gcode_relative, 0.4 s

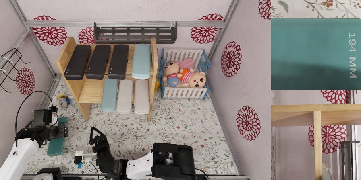R 174 119 202, 88 48 1, -1 -2 100, 91. L 230 328 126, 49 8 -87, 12 -99 -3, 69. Camera -127 -64 883, 64 0 -77, 0 -100 0

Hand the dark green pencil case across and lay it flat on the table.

T1 G91 G1 X34.9 Y-30.7 Z28.2 A0.0 B0.0 C-8.9 S91.4
T2 G91 G1 X-3.6 Y30.9 Z-30.9 A0.2 B-0.1 C-1.9 S27.5
